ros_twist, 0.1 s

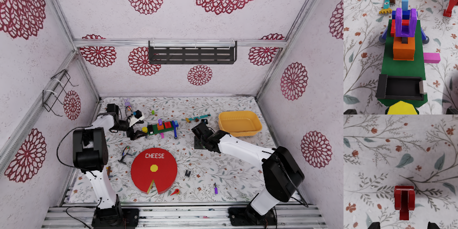R 333 -107 90, 52 0 -85, -3 -100 -1, 44. L 417 214 106, 24 -80 -54, -96 -29 0, 81. Camera -129 61 885, 64 -1 -77, -1 -100 0

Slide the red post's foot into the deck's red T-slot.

right_twist: {linear: {x: 0.000, y: 0.000, z: 0.000}, angular: {x: 0.00, y: 0.00, z: 0.00}}
right_gripper: {position: 0.044}
left_twist: {linear: {x: -0.002, y: -0.006, z: 0.013}, angular: {x: -0.02, y: -0.02, z: 0.00}}
left_gripper: {position: 0.082}
